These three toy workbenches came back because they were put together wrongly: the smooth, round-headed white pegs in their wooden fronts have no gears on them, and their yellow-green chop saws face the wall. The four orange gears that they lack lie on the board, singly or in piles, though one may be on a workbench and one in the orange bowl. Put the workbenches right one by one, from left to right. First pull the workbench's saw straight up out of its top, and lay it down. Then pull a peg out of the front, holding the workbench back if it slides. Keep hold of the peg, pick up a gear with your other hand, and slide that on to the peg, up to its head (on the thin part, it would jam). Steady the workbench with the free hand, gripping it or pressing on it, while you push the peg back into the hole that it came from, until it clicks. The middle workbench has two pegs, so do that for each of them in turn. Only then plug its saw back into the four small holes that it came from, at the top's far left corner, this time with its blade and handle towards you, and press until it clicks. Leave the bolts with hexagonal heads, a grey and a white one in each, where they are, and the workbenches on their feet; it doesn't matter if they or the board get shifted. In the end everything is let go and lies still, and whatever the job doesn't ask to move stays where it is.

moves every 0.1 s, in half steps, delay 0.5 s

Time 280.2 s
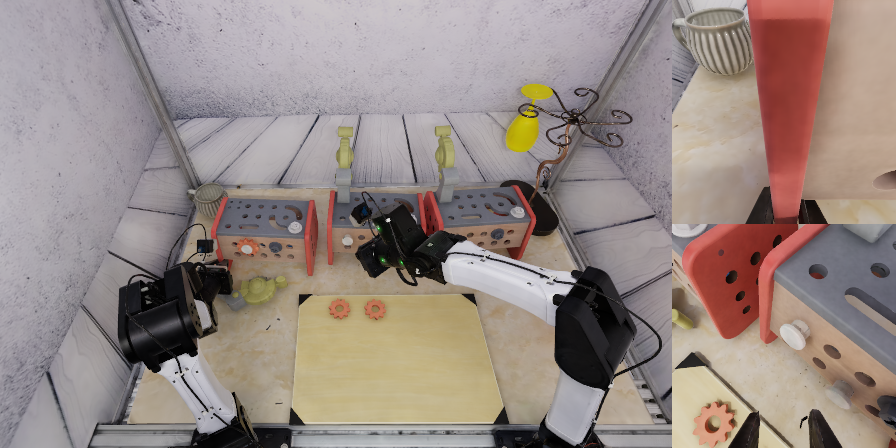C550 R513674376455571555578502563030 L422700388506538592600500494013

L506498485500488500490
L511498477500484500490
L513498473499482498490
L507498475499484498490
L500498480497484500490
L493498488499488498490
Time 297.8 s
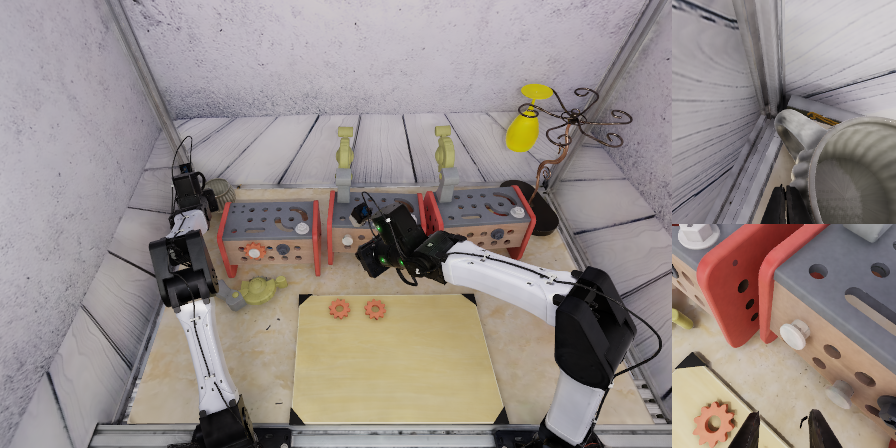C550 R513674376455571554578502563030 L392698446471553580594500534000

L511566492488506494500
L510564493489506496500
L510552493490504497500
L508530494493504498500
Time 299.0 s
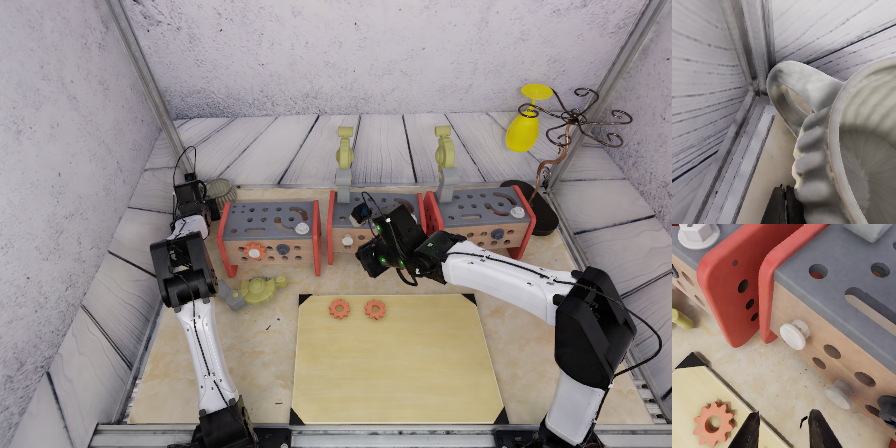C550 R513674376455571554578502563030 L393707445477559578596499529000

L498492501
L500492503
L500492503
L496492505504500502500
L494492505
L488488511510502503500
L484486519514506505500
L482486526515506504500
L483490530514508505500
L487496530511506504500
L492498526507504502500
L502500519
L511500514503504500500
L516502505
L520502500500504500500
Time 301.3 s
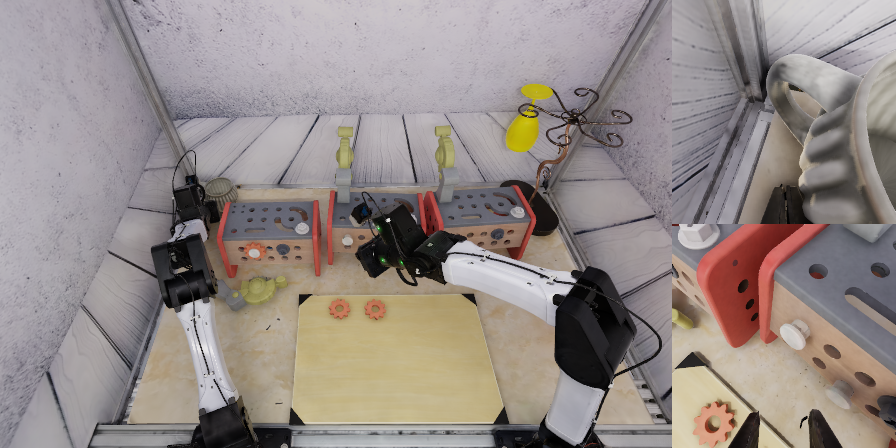C550 R513674376455571554578502563030 L393710447480555581597499525000

L513450488508502504500
L501446484508500504500
L491444484508500504500
L484442489510500503500
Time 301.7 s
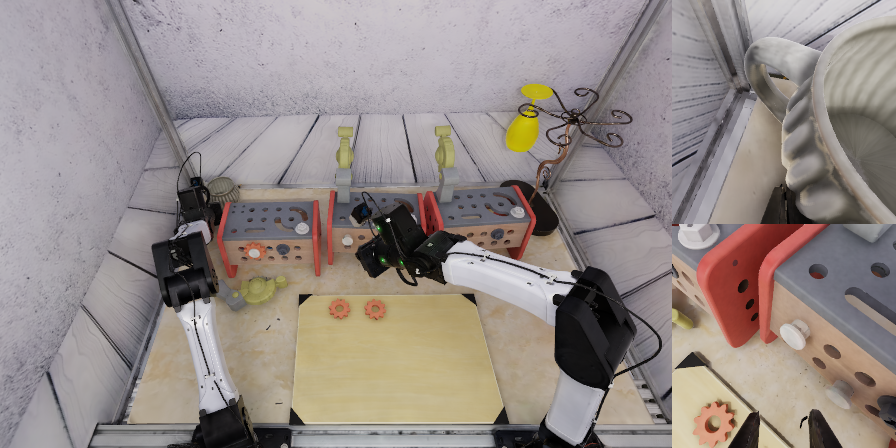C550 R513674376455571554578502563030 L397710444482556581597499523000

L488442497511500504500
L486442501511498504500
L485444504511498504500
L488444507511498504500
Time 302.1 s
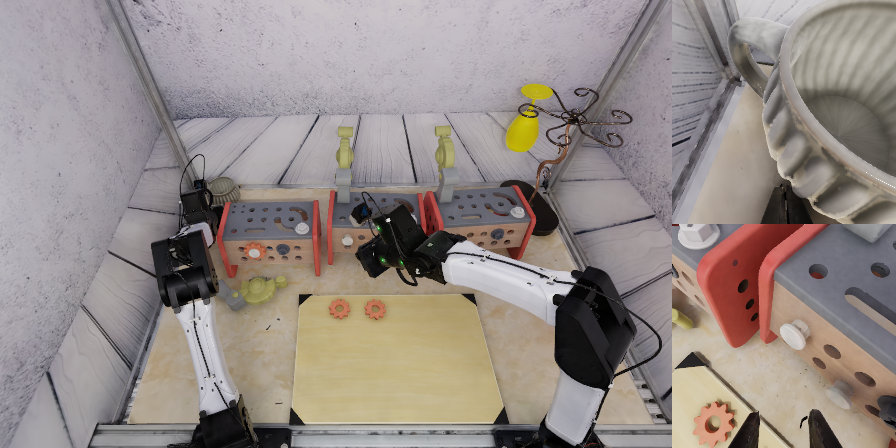C550 R513674376455571554578502563030 L401710441483558580598498521000

L488446507511498504500
L486446505511498504500
L486450505511498504500
L489462506508498504500
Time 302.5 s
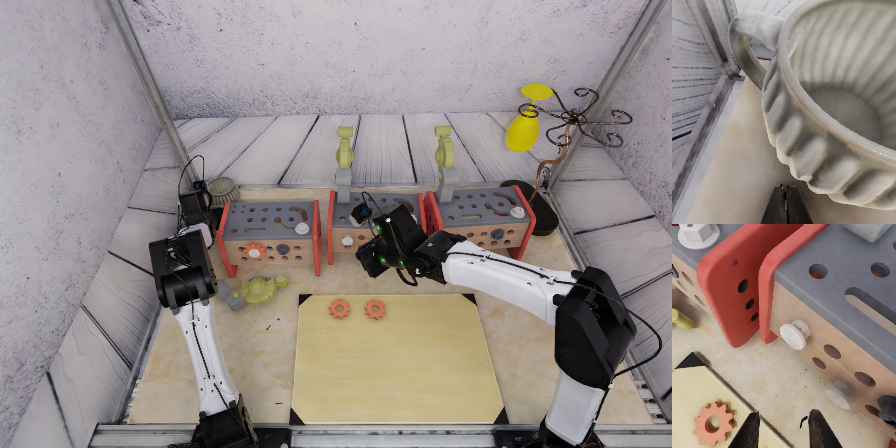C550 R513674376455571554578502563030 L401710440484558580598498520000

L494484502
L500506500
L502516499
L502514499
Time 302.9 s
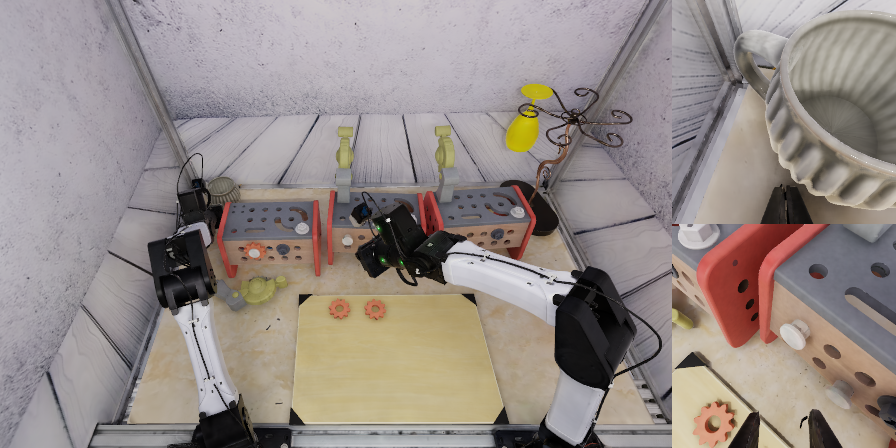C550 R513674376455571554578502563030 L400706440484556581598498520000

L502514499
L502514499
L502514499
L502514499
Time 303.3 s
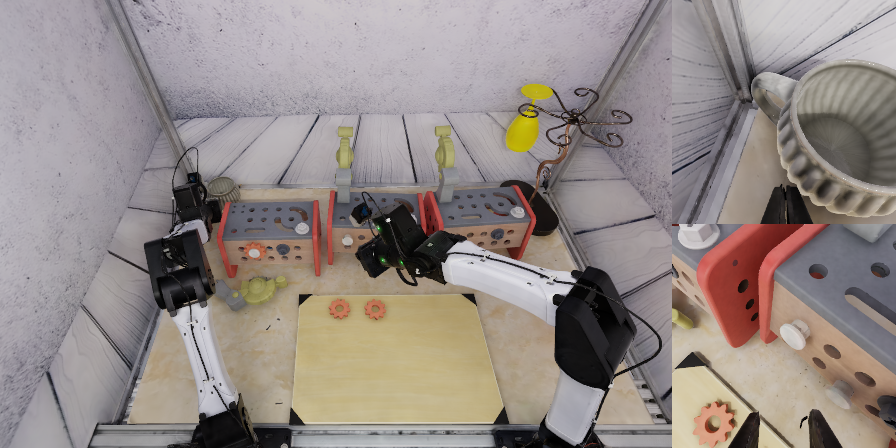C550 R513674376455571554578502563030 L399701441483553583598499521000

L503512498
L503512498
L503512498
L503508498
L502504496
L501488494
L501472492
L508446494
L513418498497502500500
L522394516500506500500
L531374535501510502500
L542390553501512502540
L555428557497514500540
L549484543492512499540
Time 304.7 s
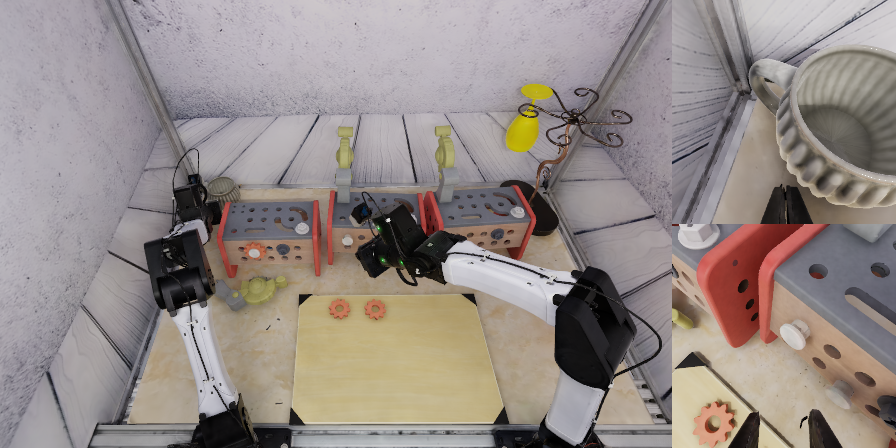C550 R513674376455571554578502563030 L399703439483556581598499521000

L539548526482508496540
L524582505477506492540
L512572496481502494529
L508538497489502496513
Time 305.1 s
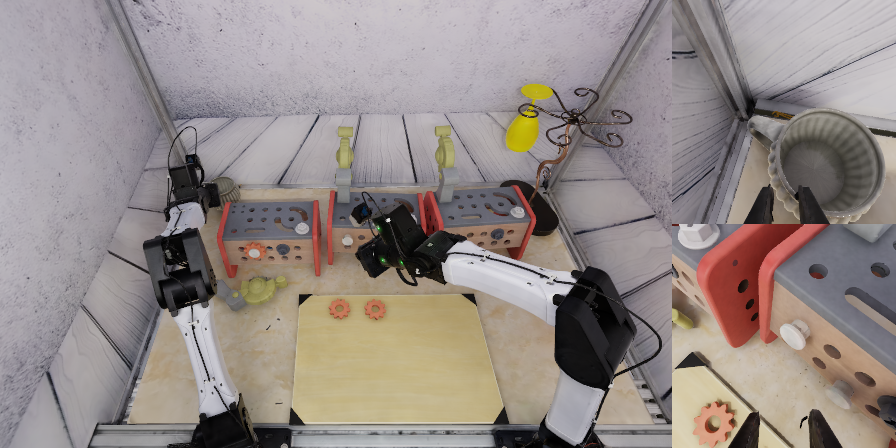C550 R513674376455571554578502563030 L402685446485553583598500518027

L506508501496502498505
L505502504
L505502504
L505506504
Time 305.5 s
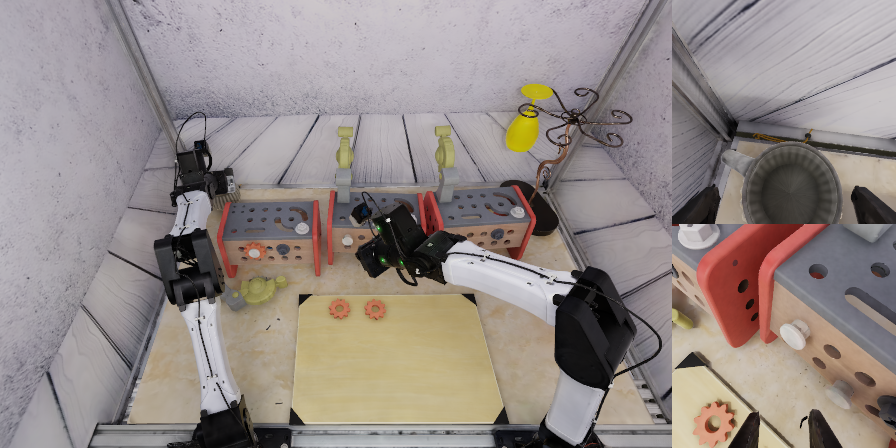C550 R513674376455571554578502563030 L407685451488556582599500514086

L506512501
L506514501
L506508501
hold
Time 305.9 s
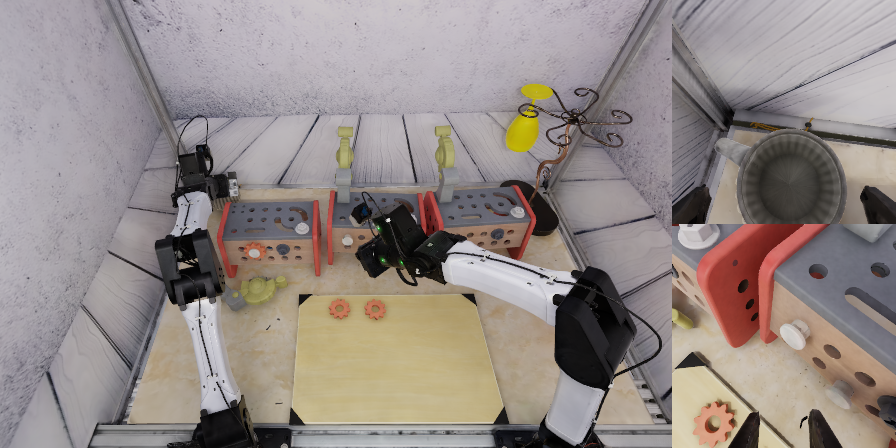C550 R513674376455571554578502563030 L407686451489558581599500514094

L502494503
L501492502
L501494502
hold
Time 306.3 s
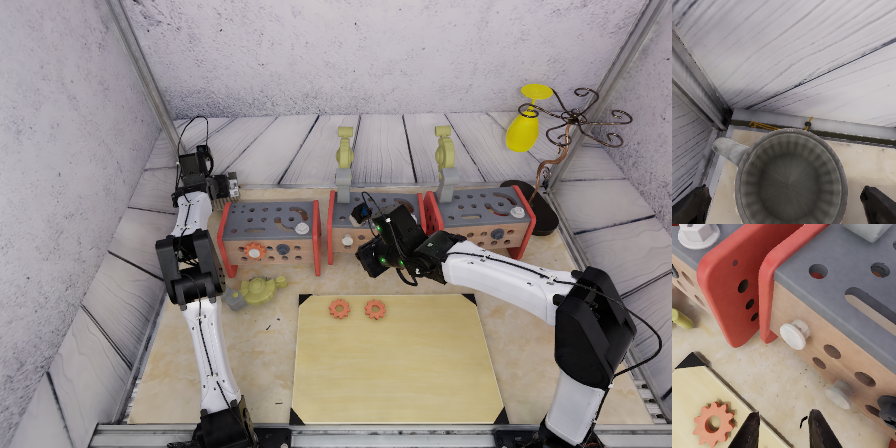C550 R513674376455571554578502563030 L407688450489559580599499514094

hold
L500500503
L500502503
L498508511
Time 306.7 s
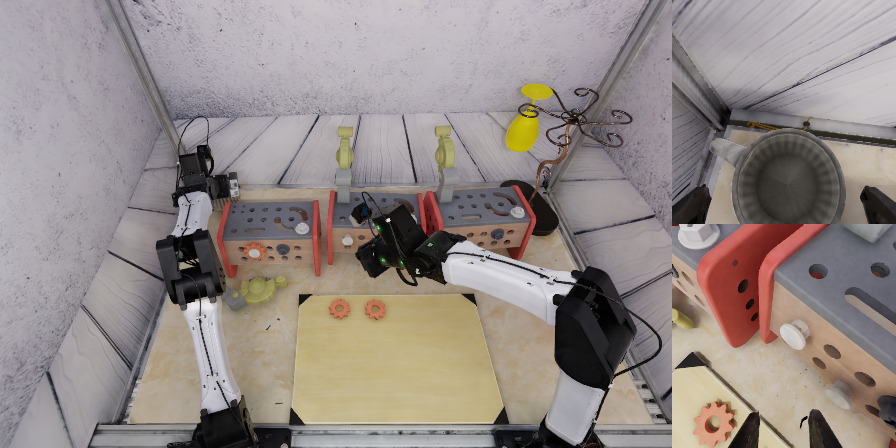C550 R513674376455571554578502563030 L407688451490559580599499513094

L498516517500496500500
L498526521
L500536517
L497534512497494500500
L493528508497494500500
L492516503497494500500
L492508503
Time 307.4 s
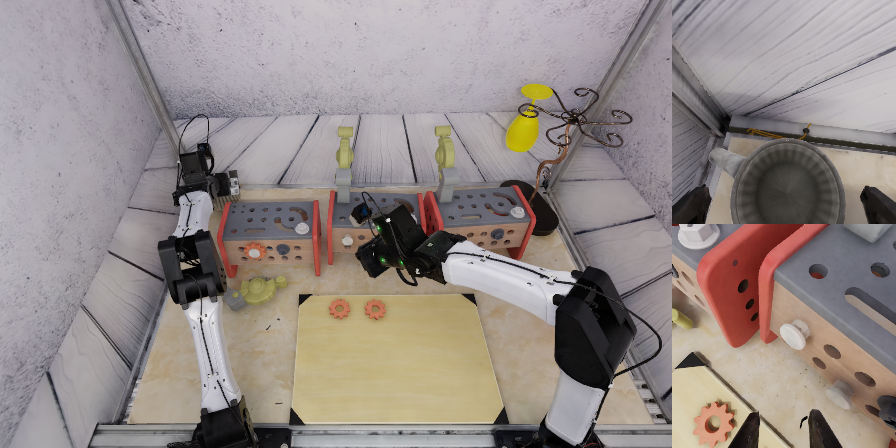C550 R513674376455571554578502563030 L408688454490557581599499513094

L493504500499494498480
L493506498499496498480
L496508498498496497489
L496508498498496497489
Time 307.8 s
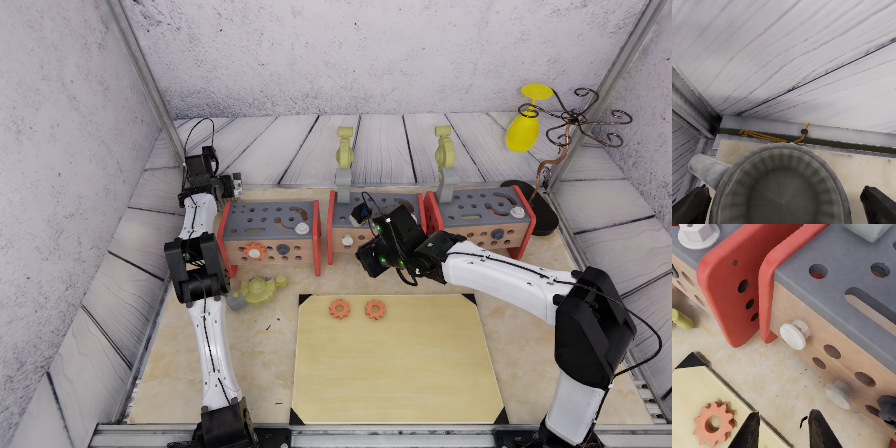C550 R513674376455571554578502563030 L408692456490558581599500513094

L496508498499496498489
L496508498
L498508497
L498508497
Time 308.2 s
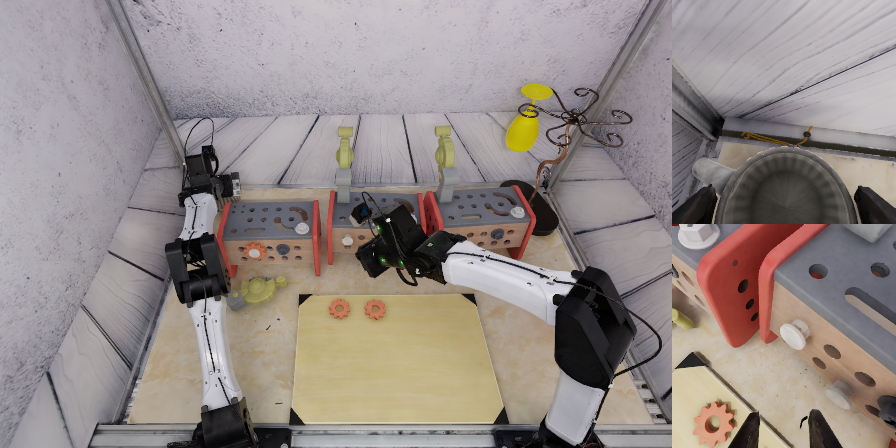C550 R513674376455571554578502563030 L408692456489558581599500513086

L499508498
L500508497
L500508497
L500508497
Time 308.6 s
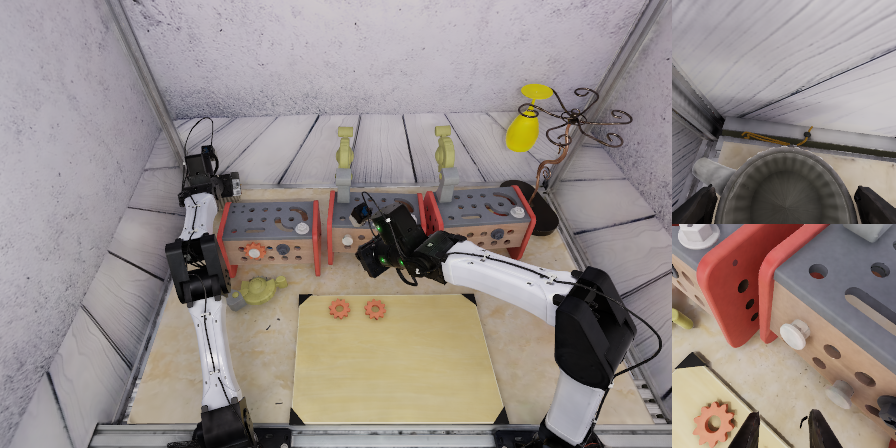C550 R513674376455571554578502563030 L408692456489558581599500514086

L499508496
L501508494
L501508494
L501508494
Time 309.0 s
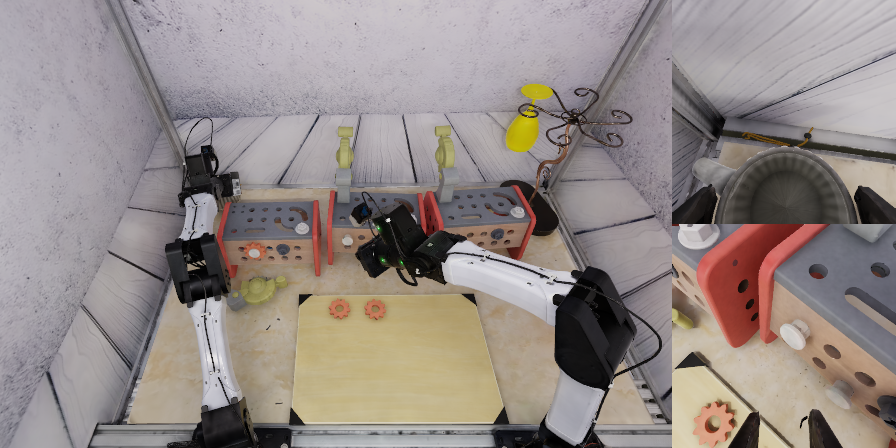C550 R513674376455571554578502563030 L407692456488557581599499515086

L501508494
L501508494
L501508494
L501508494
L501506494
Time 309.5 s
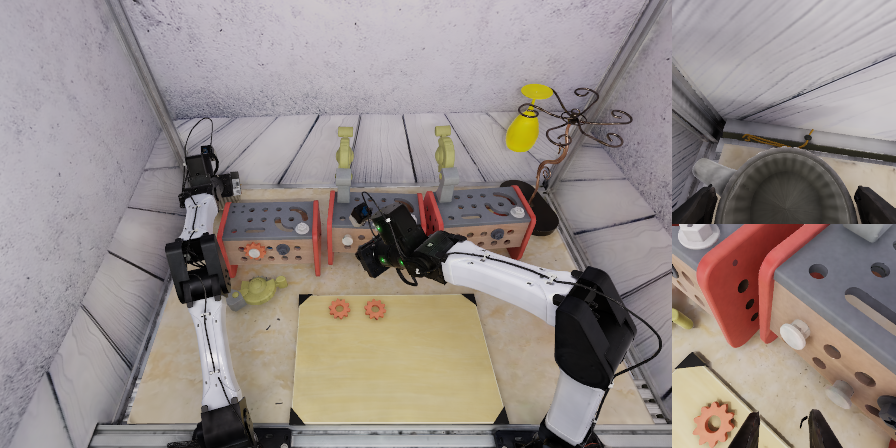C550 R513674376455571554578502563030 L407692456488556582599499515086

L501504494
L501496492496498498490
L501486492496496498490
L502478489496490498490
L503470488497484500490
L503464488498472497490
L503458488500464497490
L504456489503458498490
L503454488504454499490
L502456486506450498490
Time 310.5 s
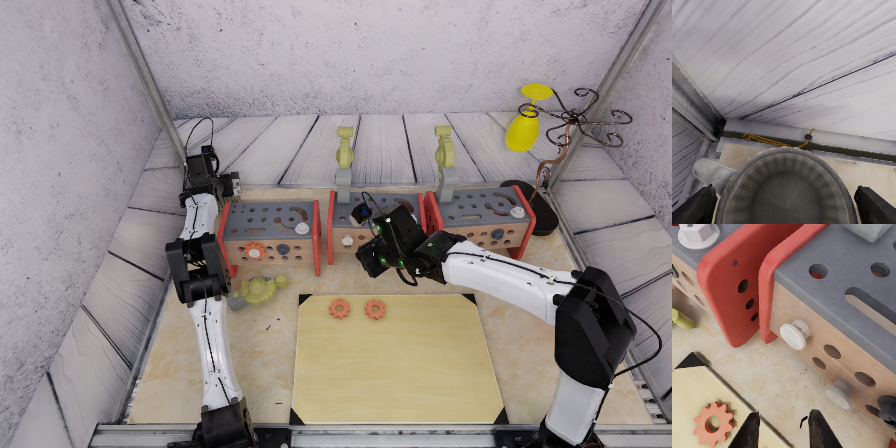C550 R513674376455571554578502563030 L408692456486557581599500517086

L502458489508448501490
L506462491510450503490
L508466497512454503490
L498472504515464504490
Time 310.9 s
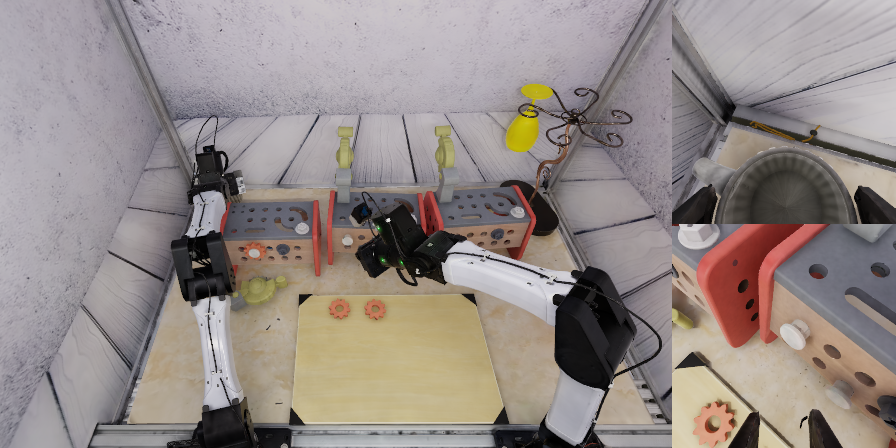C550 R513674376455571554578502563030 L409692454475560576595500531086

L486480508517470502490
L483486510517478502490
L481494512514484502490
L482496513512488503490
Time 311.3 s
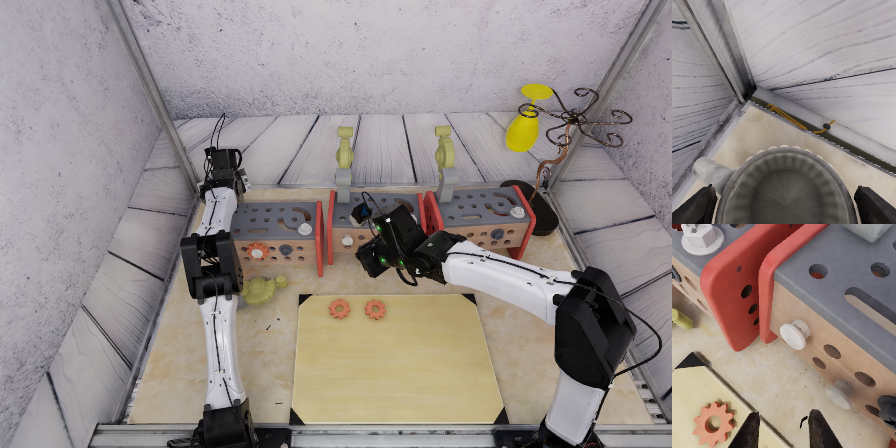C550 R513674376455571554578502563030 L411692451459562567586502551086

L484500515511490504490
L486500515511492504490
L486500515511494504490
L488500514510494503490
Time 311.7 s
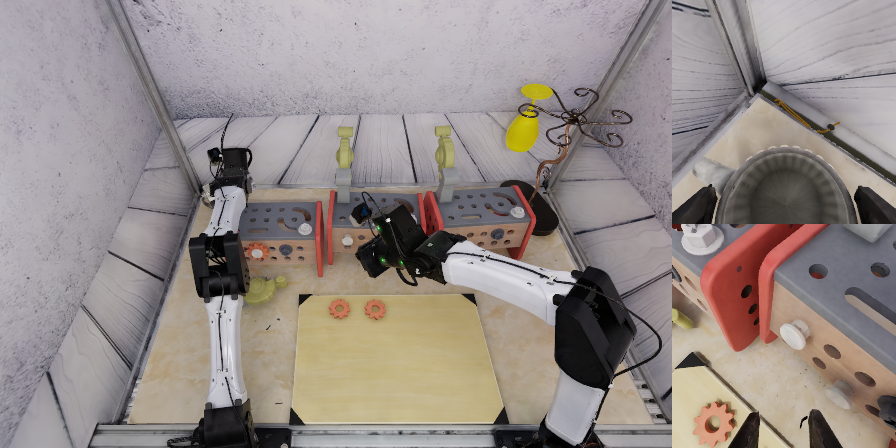C550 R513674376455571554578502563030 L412692450451561562579501561086

L488500514510496503490
L488500514508496504490
L488500514508496504490
L492500513507498502490
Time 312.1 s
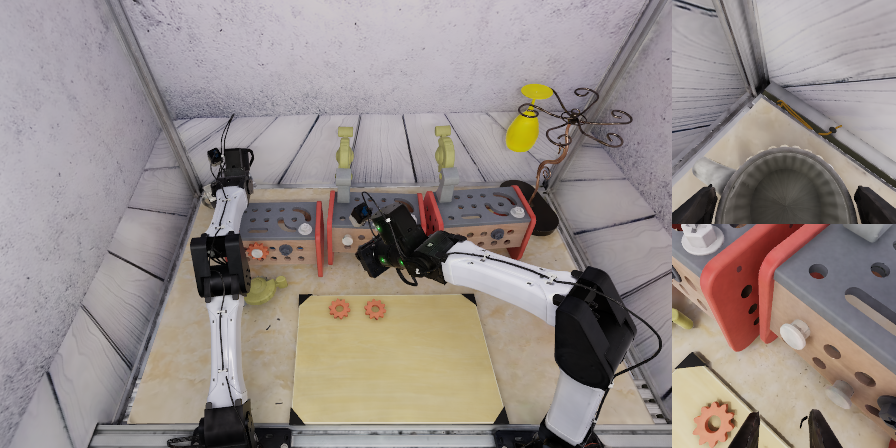C550 R513674375455571554578502563030 L412692450449560562578501563086

L496500511506498501490
L498500507
L499500506
L498500504
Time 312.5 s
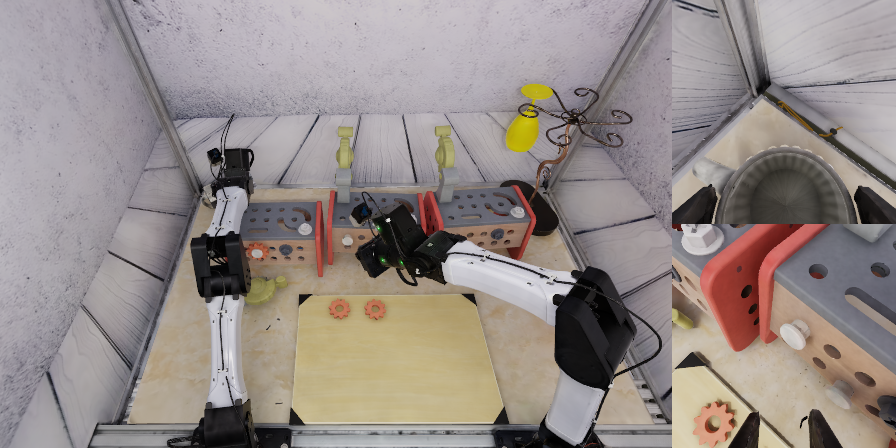C550 R513674375455571554578502563030 L411692450448559562577500564086

hold
hold
hold
hold
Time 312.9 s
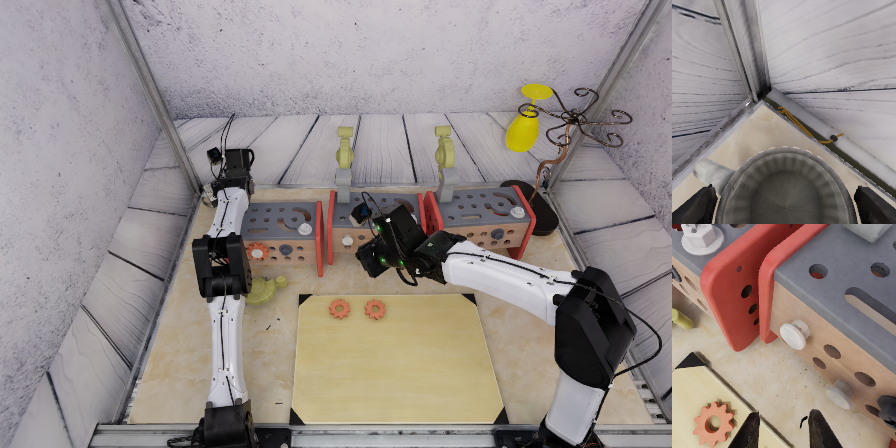C550 R513674375455571554578502563030 L411692451447558562576500565086

L498500501502500499514
L498502501502500499510
L498502501502500499508
L499504498
